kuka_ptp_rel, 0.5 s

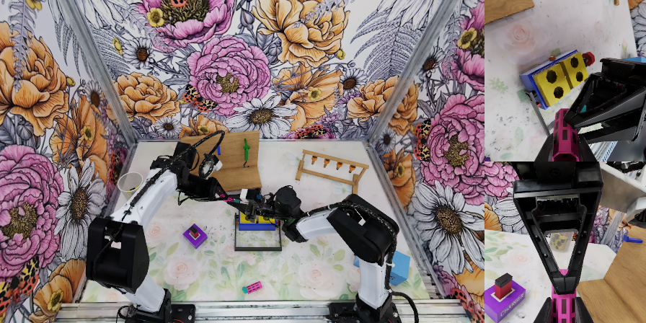R joints 41 114 48 66 -33 -14, 309 94 166, 26 96 -1, 93 -25 27, 19. L joints -11 93 74 -54 42 1, 312 124 181, 9 -70 -71, -37 -68 63, 19. Camera -134 67 880, 65 -1 -76, -1 -100 0

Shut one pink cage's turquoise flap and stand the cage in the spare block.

R: GRIP(33.7)
L: PTP_REL {A1 0.17, A2 -0.23, A3 -0.04, A4 0.09, A5 0.50, A6 0.04}
L: GRIP(9.4)
